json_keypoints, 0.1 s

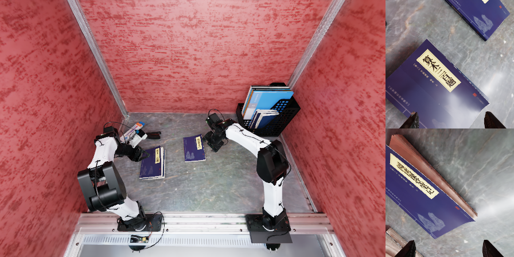R 377 -37 110, 16 27 -95, -62 -72 -31, 59. L 306 314 150, 30 -57 -77, -66 -70 27, 59. Camera -119 62 883, 63 -1 -78, 0 -100 1
{"right": {"points": [358.4, -69.7, 223.6, 401.6, -8.7, 121.7, 352.7, -65.5, 97.4]}, "left": {"points": [270.0, 382.1, 241.5, 279.9, 285.8, 160.3, 332.0, 341.6, 139.1]}}

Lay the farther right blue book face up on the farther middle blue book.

{"right": {"points": [385.9, -80.2, 202.7, 400.8, 11.2, 116.6, 370.9, -52.7, 80.2]}, "left": {"points": [315.4, 355.8, 229.5, 328.1, 252.2, 158.3, 367.9, 311.3, 123.5]}}
